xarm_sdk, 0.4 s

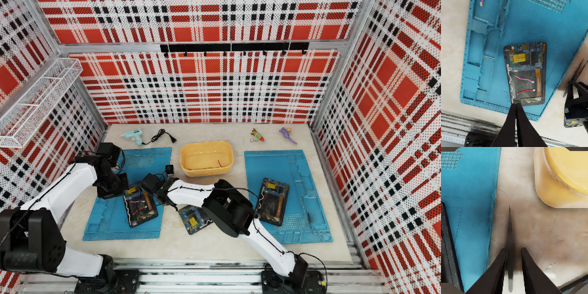R 334 130 17, 55 6 -83, 12 -99 0, 23. L 276 308 118, 15 6 -99, 34 -94 0, 0. Camera -135 -86 873, 65 2 -76, 1 -100 -2
right.set_servo_cartesian([334.2, 130.5, 16.8, 179.9, -33.7, 6.7])
right.set_gripper_position(221)
left.set_servo_cartesian([276.1, 308.4, 117.7, -179.7, -9.5, 20.0])
left.set_gripper_position(0)

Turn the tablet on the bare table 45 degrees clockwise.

right.set_servo_cartesian([314.8, 58.6, 79.2, 190.9, -30.5, 8.4])
right.set_gripper_position(324)
left.set_servo_cartesian([250.5, 219.0, 88.7, -183.3, -4.7, 22.6])
